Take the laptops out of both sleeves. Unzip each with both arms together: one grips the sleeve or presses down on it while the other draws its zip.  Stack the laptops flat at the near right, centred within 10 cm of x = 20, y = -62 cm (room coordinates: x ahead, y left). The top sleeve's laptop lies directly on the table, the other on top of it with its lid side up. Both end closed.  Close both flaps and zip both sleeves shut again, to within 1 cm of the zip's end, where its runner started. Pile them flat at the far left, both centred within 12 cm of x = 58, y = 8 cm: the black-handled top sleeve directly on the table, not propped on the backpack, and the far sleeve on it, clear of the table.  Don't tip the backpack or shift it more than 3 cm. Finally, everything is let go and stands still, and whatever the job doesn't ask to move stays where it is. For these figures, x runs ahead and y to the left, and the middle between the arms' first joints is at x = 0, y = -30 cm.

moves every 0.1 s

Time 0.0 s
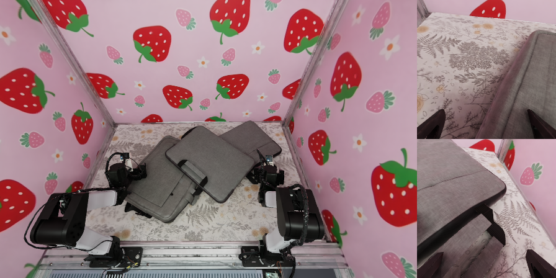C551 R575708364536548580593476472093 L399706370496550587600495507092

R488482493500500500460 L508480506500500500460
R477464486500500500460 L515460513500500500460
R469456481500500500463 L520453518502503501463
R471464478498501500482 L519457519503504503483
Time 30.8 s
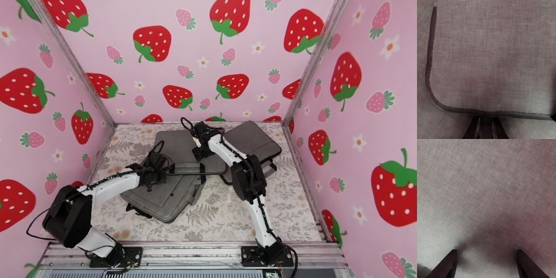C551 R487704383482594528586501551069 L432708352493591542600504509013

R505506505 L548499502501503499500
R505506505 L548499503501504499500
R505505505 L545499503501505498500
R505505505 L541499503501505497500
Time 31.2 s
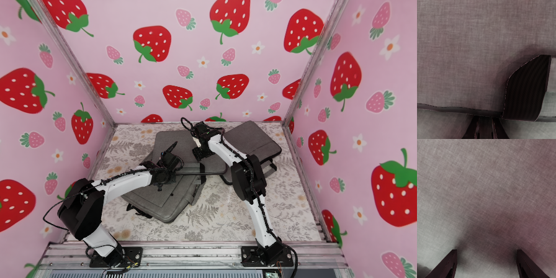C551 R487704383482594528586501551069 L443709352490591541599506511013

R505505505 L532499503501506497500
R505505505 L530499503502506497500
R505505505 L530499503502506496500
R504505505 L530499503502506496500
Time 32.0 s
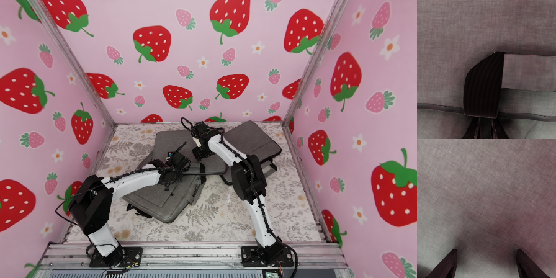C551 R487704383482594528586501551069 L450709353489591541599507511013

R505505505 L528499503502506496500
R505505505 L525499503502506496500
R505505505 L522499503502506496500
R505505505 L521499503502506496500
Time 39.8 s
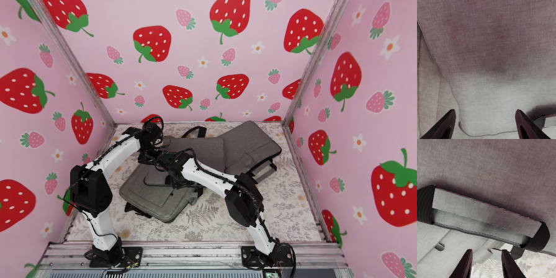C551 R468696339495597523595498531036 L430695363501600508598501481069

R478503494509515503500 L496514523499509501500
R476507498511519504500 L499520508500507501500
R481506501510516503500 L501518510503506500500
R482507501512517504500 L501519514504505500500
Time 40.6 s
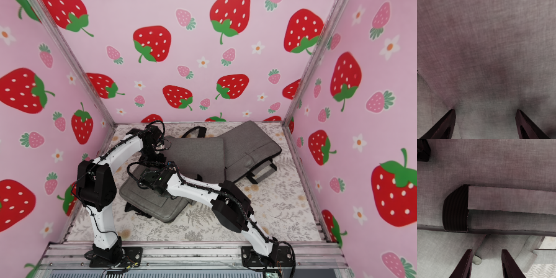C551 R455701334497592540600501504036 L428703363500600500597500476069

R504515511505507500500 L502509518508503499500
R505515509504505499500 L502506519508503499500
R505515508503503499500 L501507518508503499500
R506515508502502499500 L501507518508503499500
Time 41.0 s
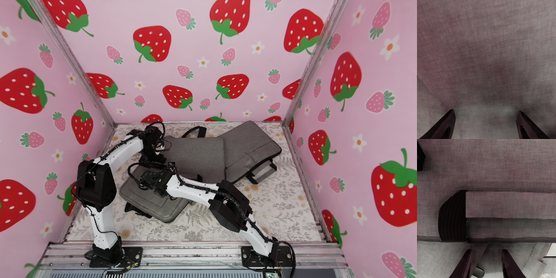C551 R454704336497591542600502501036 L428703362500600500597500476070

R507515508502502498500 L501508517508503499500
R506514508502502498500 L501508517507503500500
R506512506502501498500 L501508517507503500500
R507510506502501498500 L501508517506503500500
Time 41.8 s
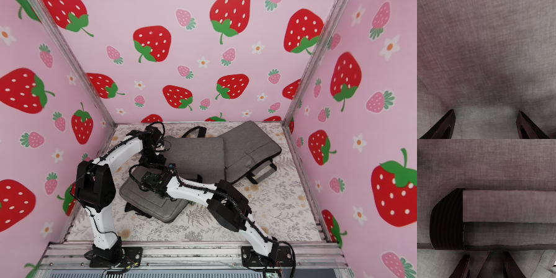C551 R454707336497591542600503500036 L428703362500600501597500476070

R507504505 L501508517506503500500
R506503504 L502508516506502499500
R504503502 L502507516506501499500
R501501500 L502507516506501499500
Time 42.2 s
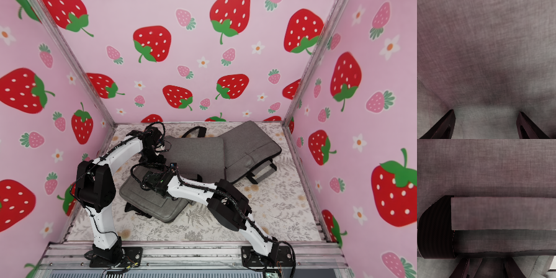C551 R456708337499590543600501499036 L428704362500600501597500474070

L502507516506500499500
L502507516506500499500
L502507516506500499500
L502507516506500499500
L502506516506500499500
L502507516506500499500
R499500499500501500473 L500509505506500499500
R499500499500501500473 L498513493506500499500
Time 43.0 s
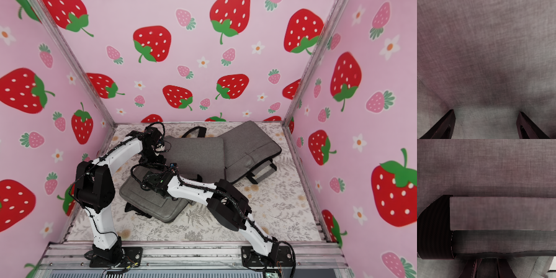C551 R456708337499590543600501500018 L428704362501600504596500474070

R499500500500501500486 L498512494505500499500
L499512496
R500499500 L499512496
R499499500500502500500 L498512494496500501500
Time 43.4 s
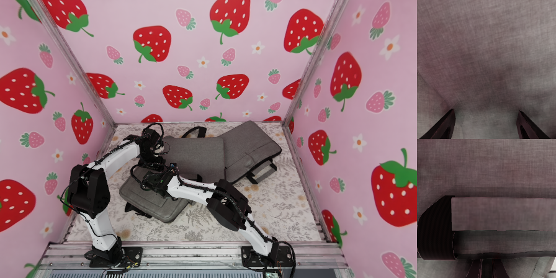C551 R456708338499590543600501500013 L428704362503600509596500473070

R513499500500502501506 L498512494496500501500
R527500500 L498512494496500501500
R541500498 L498512494496499501500
R551499498 L498511494496499501500
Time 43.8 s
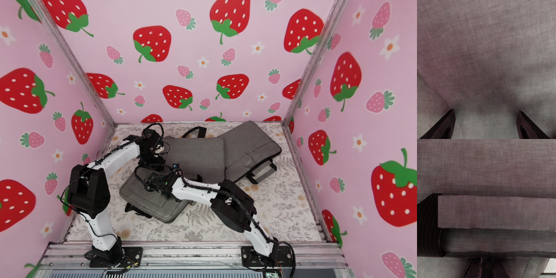C551 R459709337496589546600503502013 L428704362503600510596500473070

R557499497498504498500 L498511494496499501500
R563500496496505497500 L498511494496499502500
R567500496496505496500 L498511494496499502500
R569501496495506496500 L497512494496499502500
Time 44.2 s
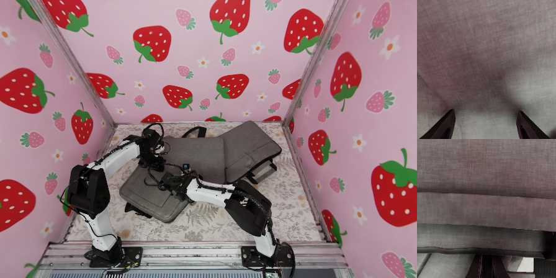C551 R471708337494588547600505503014 L428704362503599510596500473070

R570501495495506496500 L497512494496499502500
R567501495496504496500 L497512494496499502500
R561501496497503496500 L497512494496499502500
R556501496497504496500 L497512494496499502500
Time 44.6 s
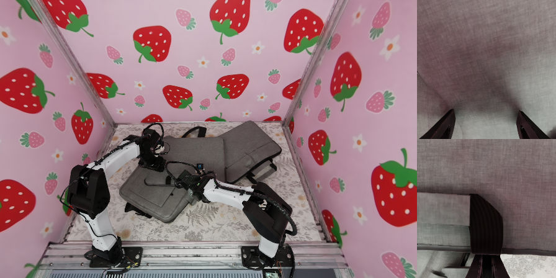C551 R487708337496589545600504502014 L428704362503599510596500473070

R548501496497504497500 L497512494496499502500
R535501496498504498500 L497512494496499502500
R530501497498503499500 L496512494496499502500
R526501497498503499500 L497512494496499502500
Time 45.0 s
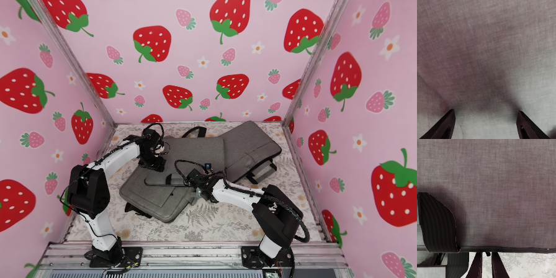C551 R495708337498590545600502501013 L428704362503599510596500473070

R526501497499503499500 L497512494496499502500
R523501496 L497512494496499502500
R522501497 L497512494496499502500
R521501496 L497512494496499502500
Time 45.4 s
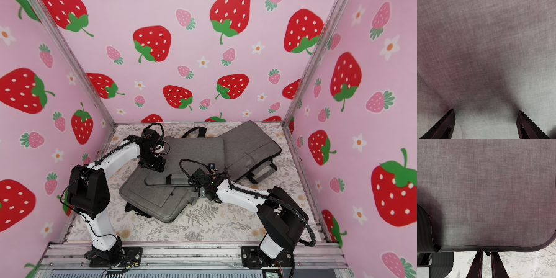C551 R500708337499590544600501500013 L428704362503599510596500473070

R521501496 L496512494496499502500
R519501496 L497512494496499502500
R516501496 L497511494496499502500
R513501496 L497512494496499502500
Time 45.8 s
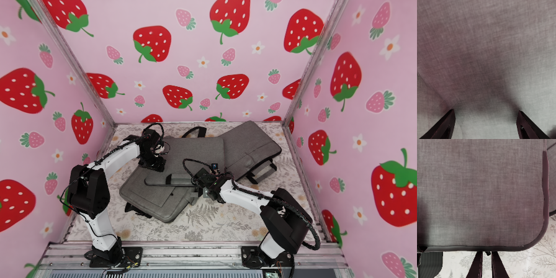C551 R502708337500590544600501499013 L428704362503599510596500473070

R511501496 L497512494496499502500
R510501496 L497511494496499502500
R510501496 L497511494496499502500
R508501496 L497511494496499502500
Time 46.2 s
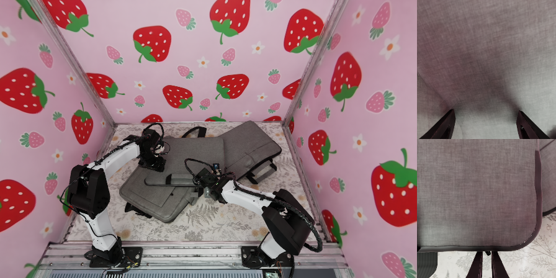C551 R504708337500590545600501498013 L428704362503599510596500473070

R504501497 L497512494496499502500
R500501497 L497511494496499502500
R499501497 L497511494496499502500
R499500497 L497512494496499502500
R499500498 L497511494496499502500
R499501498 L497512494496499502500
R498500498 L497512494496499502500
R498500498 L497511494496499502500
R498500498 L497511494496499502500
R498500498 L497512494496499502500
R499500498 L497512494496499502500
L497512494496499502500
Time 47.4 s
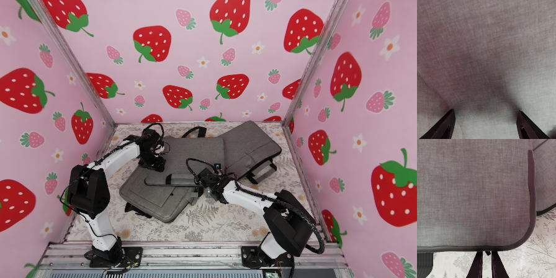C551 R505708337500590545600501497013 L428704362503599510596500473070

L497497496497499501500
L498482498498499501500
L499470499499500500500
L513472504502507499500
L526478508504513498500
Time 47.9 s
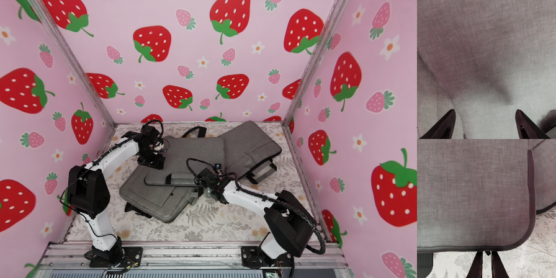C551 R505708336500590544600502497013 L429698363503599511595500470070

L539487508504515498500
L548492506504515498500
L549494505503513498500
L548493506503511498500
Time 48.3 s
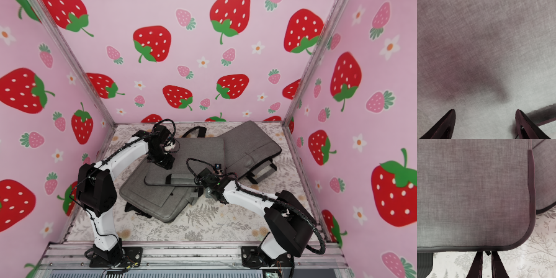C551 R505708336500590544600502497013 L442698365505599512590501456070

L548491508504509497500
L546491506503508497500
L547492503503507498500
L547492503502506498500
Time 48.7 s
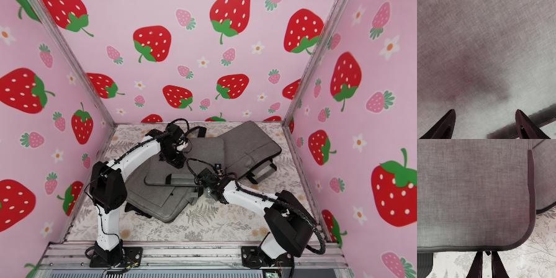C551 R505708336500590544600502497013 L456698367508599515584501446070

L546493502502505498500
L546493502502504498500
L545494501501503499500
L544493501501503499500
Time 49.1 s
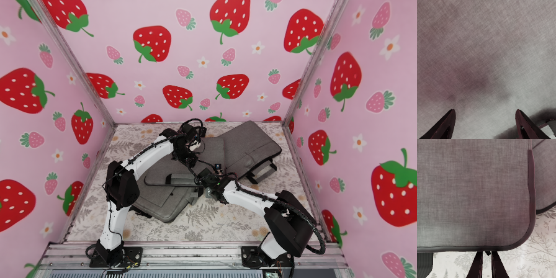C551 R505708336500590544600502497013 L471698369511598516579501439070

L530498499
L513504496
L502506496499497500500
L500508498500496499500
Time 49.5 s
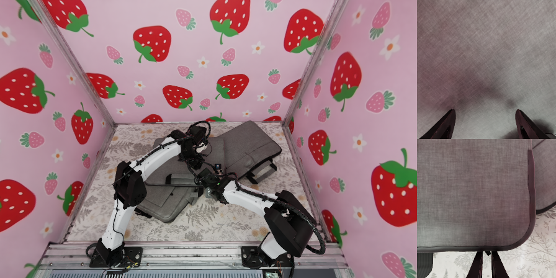C551 R505708336500590544600502497013 L477701367511598514577501437070

L502508501501496498500
L504504504503497497500
L504502503503497497500
L503506502503497497500
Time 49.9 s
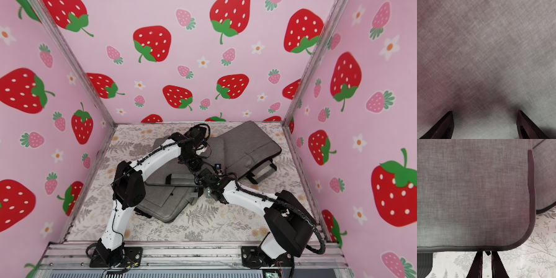C551 R505708336500590544600502497013 L476704366511598514578501437070

L502508501502497498500
L501510500501497499500
R504500502500498500500 L501510500
R507500503 L501510500
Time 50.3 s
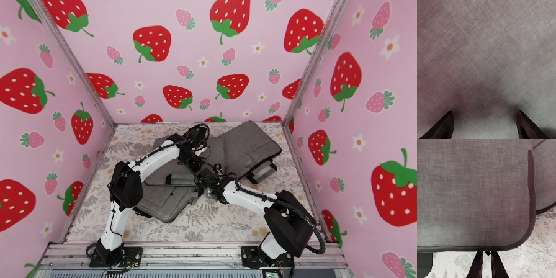C551 R505708336500590544600501498013 L476704366512598516578501437070

R509500502500496500500 L501510500
R510499502500496500500 L501510500
R511499502500496499500 L501509500
R511499503501497499500 L501509500
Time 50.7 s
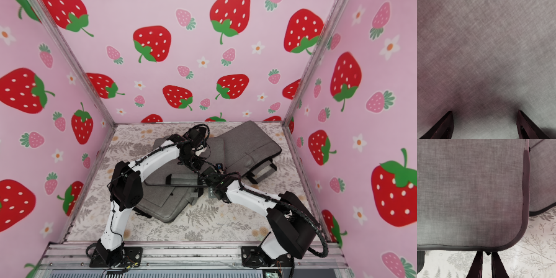C551 R508709336498591542600501501013 L476704366512598516578501437070

R511499503501497499500 L501509500
R509499503 L501509500
R506499503 L501509499
R504499503 L501509500
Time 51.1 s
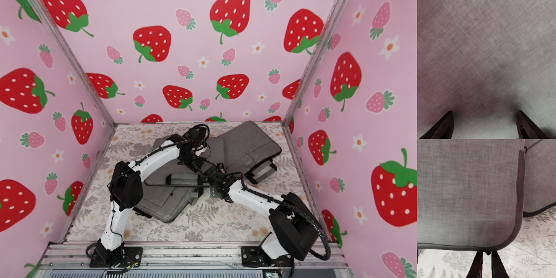C551 R509709336498591541600501504013 L476704366512598516578501437070

R503499503 L501509500
R503499503 L501509500
R503499503 L501509500
R503499503 L501509499
R502499503 L501509500
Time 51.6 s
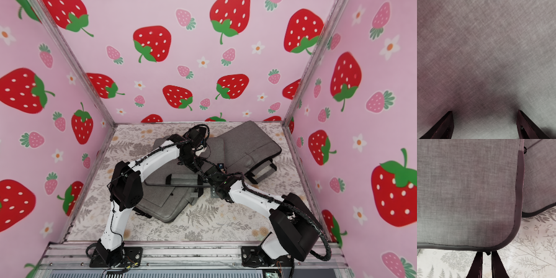C551 R510709336497591541600501504013 L476704366512598516578501437070

R502498503 L501509500
R501498503 L501509500
R501498503 L501509499
R501498503 L501509500
R501498503 L501509500
R501498503 L501509500
R501498502 L501509500
R501498502 L501509500
R501498502 L501509500
R501498502 L501509500
R504498502501493500500 L501509500
R506498503502485500500 L501509500
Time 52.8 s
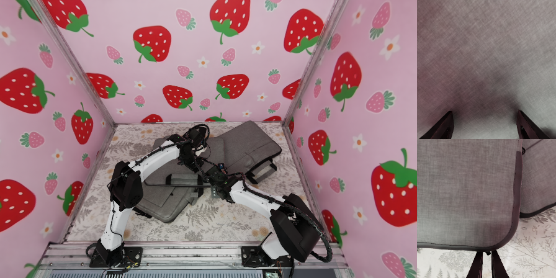C551 R511709337497591542600500506013 L476704366512598516578501437070

R507499503501478500500 L501509499
R504499502501473500500 L501509500
R500499500500469500500 L501510500
R496500497499466500500 L501510499
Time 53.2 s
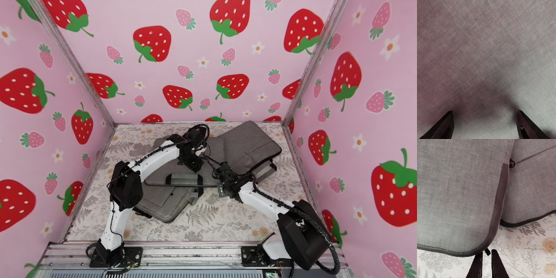C551 R517708339491590544597499522013 L476704366513598517578501437070

R494500495498463500500 L501510499
R494500494497462500500 L501510499
R495500494497462500500 L501510499
R496500494498462500500 L500510499
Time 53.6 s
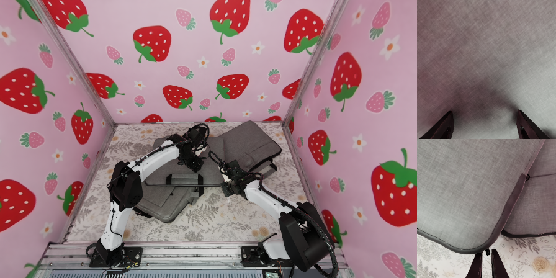C551 R518708341480590539587499548013 L476704367513598517578501438070

R497500494498462500500 L500510498
R497500496497463500500 L500511498
R498500497497464499500 L500510498
R497499499497465499500 L500510498
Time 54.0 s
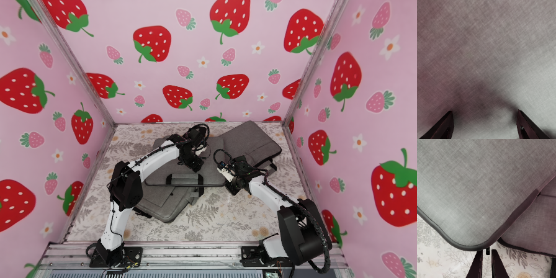C551 R520708343471589534572497570013 L476704367513598517578500438070

R496499497497465500500 L500510498
R494499497497465501500 L500510498
R493499497497464501500 L500510498
R493498498497464500500 L500510498
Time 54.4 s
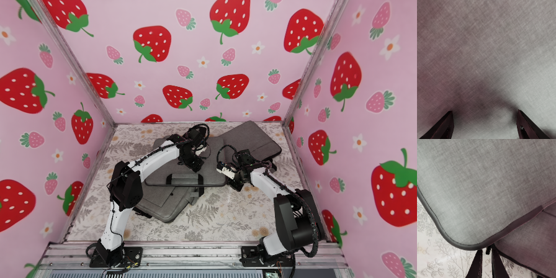C551 R521708346464590523548497587013 L476704367513598517578500438070

R493498498498464500500 L500510498
R492499497498464501500 L500510498
R492499498498464502500 L500510498
R492499501498465502500 L500510498
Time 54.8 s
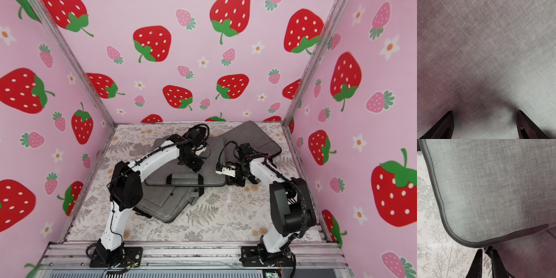C551 R522709348462592511520497598013 L476704367513598517579500438070

R491498510497474503500 L500510498
R491498515497483504500 L500510498
R491498517497490505500 L500510498
R491498511498494505500 L500510498
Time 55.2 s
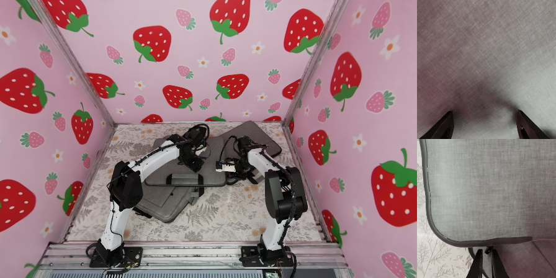C551 R522709353462592504504497600013 L476704367513598517579500438070

R491498510498497505500 L500510498
R491498511498498505500 L500510498
R491498514498499505500 L500510498
R491498514498500505500 L500510498
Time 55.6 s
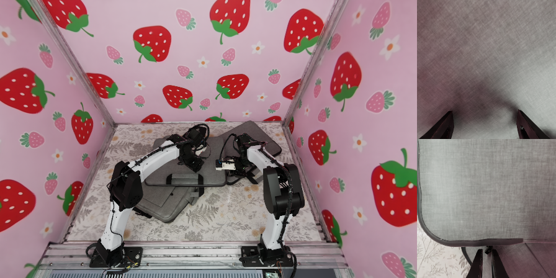C551 R522709356462592502501498600012 L476704367513598517579500438070

R491498514498500505500 L500510498
R491498515498501505500 L500510498
R491497516499502506500 L500510498
R491497516499502506500 L500510498
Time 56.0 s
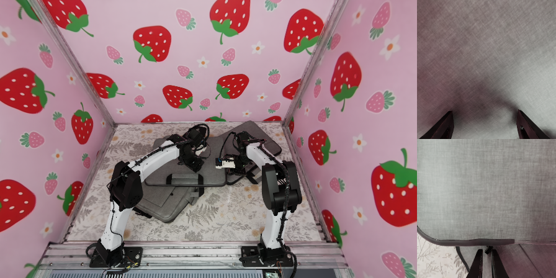C551 R522709358462593501499499600012 L476704367513598517579500438070

R491497513499502506500 L500510498
R491497512500503506500 L500510498
R491498510500503506500 L500510498
R491498510500503506500 L500510498
R491497510500503506500 L500510498
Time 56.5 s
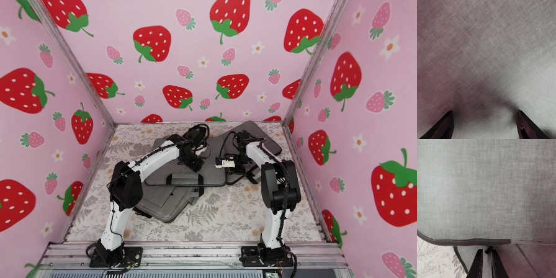C551 R522709359462593500499500600012 L476704367513598517579500438070

R491498510500503506500 L500510498
R492497509500503506500 L500510498
R492497508500502505500 L500510498
R492497506501501505500 L500509498
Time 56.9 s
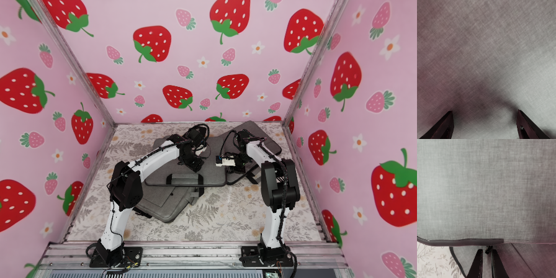C551 R522709360461592500501500600012 L476704367513598517579500438070

R492497504501501504500 L500510498
R492497502501500504500 L500510498
R492497502501500503500 L500510498
R494498502501500503500 L500510498
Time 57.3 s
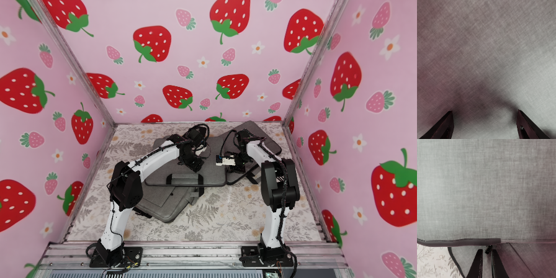C551 R522709361460592500502501600012 L476704367513598517579500438070

R495498502 L500510498
R495498502 L500509498
R495498501 L500510498
R495498501 L500510498
R495498501 L500510498
R496498501 L500510498
R496498500 L500510498
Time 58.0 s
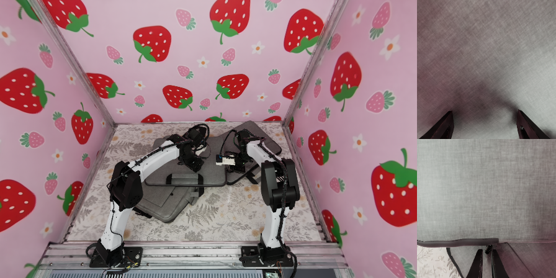C551 R522709361460592501503500600012 L476704367513598518579501438070

R496498500 L500510498
R496498500 L500510498
R496498500 L500510498
R497498499 L500510498
R497498499 L500510498
R497498499 L500509498
R497498499 L500510498
R497498499 L500510497
R497498499 L500510498
R497499499 L500510498
R497499499 L500510498
R498499499 L500510497
R498499499 L500510497
R498499499500499501514 L500495498499499501500
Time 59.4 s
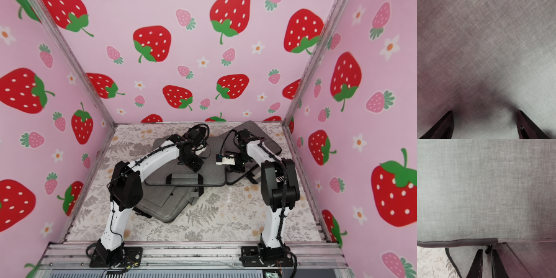C551 R521709361459591502504500600012 L476704367513598518579501438070

R498499499 L500480499
R501500496499499499496 L500466500500500500500
R509504494496501499490 L497467499506501495500
R508505495496501504495 L492472496512503489500
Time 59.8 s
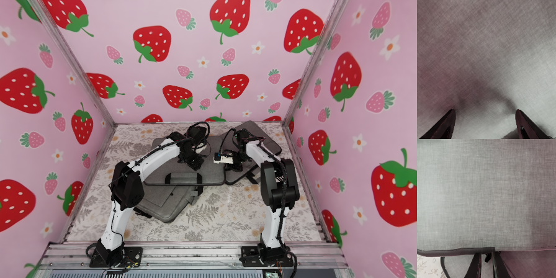C551 R517707363451587504502496600015 L475702366512598517579501438070

R506505496496500509500 L480476491517504485500
R504506497496500512500 L475466497524505479500
R503509496496500512500 L472466501525505479500
R503509496496500510500 L474467505525505480500
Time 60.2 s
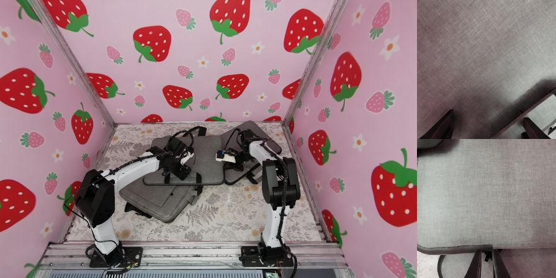C551 R516705365438578504502497600015 L462703358523593528578499437070

R502509496496500509500 L479467507524506481500
R504510495496500505500 L478468504523506483500
R506510493496501501500 L476469501521506484500
R508511492495501498500 L474469499520506486500
